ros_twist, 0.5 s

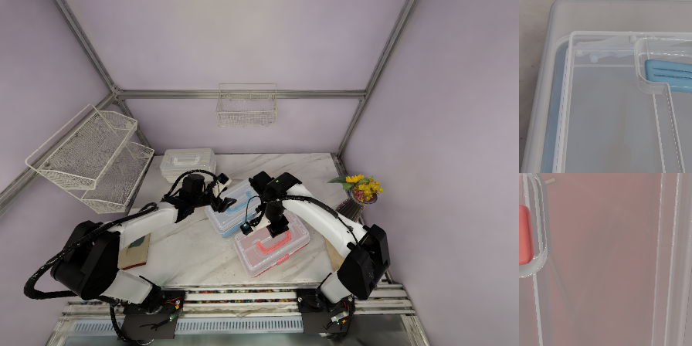R 214 -105 161, -5 10 -99, 88 48 1, 73. L 368 61 134, 48 -68 -55, -81 -58 1, 73. Camera -55 -61 801, 63 -1 -77, -1 -100 1

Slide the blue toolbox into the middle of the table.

right_twist: {linear: {x: 0.001, y: 0.001, z: -0.005}, angular: {x: 0.00, y: 0.00, z: 0.00}}
right_gripper: {position: 0.032}
left_twist: {linear: {x: -0.002, y: 0.000, z: -0.002}, angular: {x: 0.00, y: -0.01, z: 0.01}}
left_gripper: {position: 0.033}
